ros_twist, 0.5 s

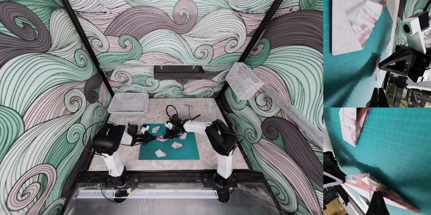R 278 31 27, -11 62 -78, 11 -77 -63, 0. L 269 112 38, 13 -94 -32, 7 -31 95, 1. Camera -58 59 800, 65 0 -76, 0 -100 0

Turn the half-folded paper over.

right_twist: {linear: {x: 0.015, y: -0.117, z: 0.053}, angular: {x: 0.00, y: 0.00, z: 0.00}}
right_gripper: {position: 0.000}
left_twist: {linear: {x: 0.014, y: -0.031, z: 0.050}, angular: {x: 0.00, y: -0.11, z: 0.10}}
left_gripper: {position: 0.000}
